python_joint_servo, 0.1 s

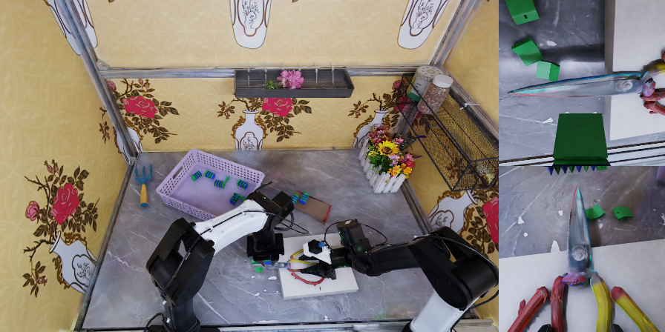R joints 29 100 30 20 -51 -42, 222 -40 41, -1 87 -50, 100 0 -1, 38. L joints -42 99 73 -66 12 -44, 200 76 103, -16 -13 -98, 5 -99 13, 21. Camera -147 113 910, 67 3 -74, 4 -100 0
right.servo_j([0.504, 1.753, 0.526, 0.349, -0.896, -0.727])
right.gripper.move(0.038)
left.servo_j([-0.731, 1.727, 1.272, -1.145, 0.217, -0.767])
left.gripper.move(0.021)

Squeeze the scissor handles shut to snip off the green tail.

right.servo_j([0.496, 1.729, 0.498, 0.364, -0.886, -0.712])
right.gripper.move(0.034)
left.servo_j([-0.704, 1.803, 1.360, -1.132, 0.179, -0.708])
left.gripper.move(0.018)
